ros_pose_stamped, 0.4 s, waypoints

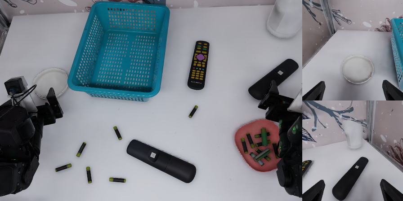R 365 -343 127, 96 -23 -16, -25 -96 -10, 87. L 351 334 108, 92 25 -29, 26 -97 -3, 87. Camera 10 -15 724, 47 4 -88, 3 -100 -3
right_pose: {position: {x: 0.3646, y: -0.3430, z: 0.1271}, orientation: {x: 0.752, y: -0.128, z: 0.646, w: 0.046}}
right_gripper: {position: 0.0868}
left_pose: {position: {x: 0.3512, y: 0.3344, z: 0.1083}, orientation: {x: -0.799, y: -0.096, z: -0.587, w: 0.088}}
left_gripper: {position: 0.0868}

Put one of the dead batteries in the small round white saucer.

left_pose: {position: {x: 0.3108, y: 0.2909, z: 0.0972}, orientation: {x: -0.924, y: 0.017, z: -0.379, w: 0.059}}
left_gripper: {position: 0.0469}
